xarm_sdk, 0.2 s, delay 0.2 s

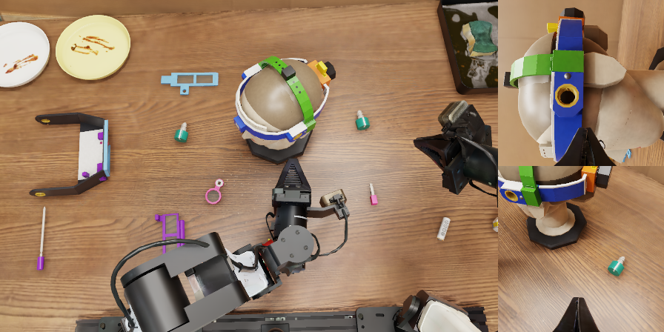R 295 -251 218, 57 59 -57, 71 -70 -1, 0. L 292 -37 146, 99 -11 -4, -4 -4 -100, 0. Camera 36 34 888, 33 1 -94, -3 -100 -3
right.set_servo_cartesian([295.5, -251.1, 218.5, -178.7, -55.1, 44.2])
right.set_gripper_position(0)
left.set_servo_cartesian([292.3, -36.9, 145.8, -92.0, -2.6, -96.0])
left.set_gripper_position(0)

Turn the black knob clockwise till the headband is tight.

right.set_servo_cartesian([295.5, -251.1, 218.4, -178.7, -55.1, 44.1])
left.set_servo_cartesian([305.9, -37.8, 128.0, -90.6, -0.1, -90.9])
